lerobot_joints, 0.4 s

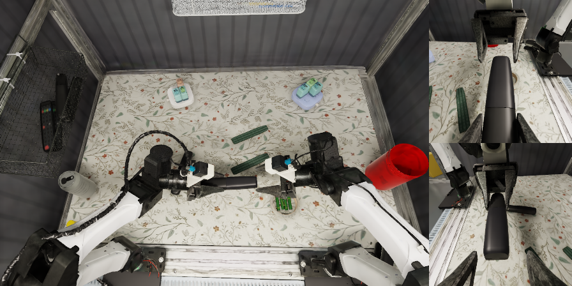R joints 16 70 40 -21 -63 -47, 210 -84 180, 1 94 -35, 100 -2 -4, 55. L joints -29 73 30 14 56 24, 203 32 167, 2 -96 -28, -100 -2 0, 34. Camera -1 -3 868, 42 7 -90, 2 -100 -6
{"right_j1.pos": 15.8, "right_j2.pos": 69.9, "right_j3.pos": 39.7, "right_j4.pos": -21.3, "right_j5.pos": -62.8, "right_j6.pos": -46.7, "right_grip.pos": 61, "left_j1.pos": -29.0, "left_j2.pos": 73.0, "left_j3.pos": 30.1, "left_j4.pos": 14.2, "left_j5.pos": 55.9, "left_j6.pos": 24.5, "left_grip.pos": 38}

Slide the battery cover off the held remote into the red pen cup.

{"right_j1.pos": 18.6, "right_j2.pos": 71.0, "right_j3.pos": 39.1, "right_j4.pos": -13.4, "right_j5.pos": -64.7, "right_j6.pos": -43.4, "right_grip.pos": 62, "left_j1.pos": -29.0, "left_j2.pos": 73.0, "left_j3.pos": 30.2, "left_j4.pos": 14.2, "left_j5.pos": 55.9, "left_j6.pos": 24.5, "left_grip.pos": 0}
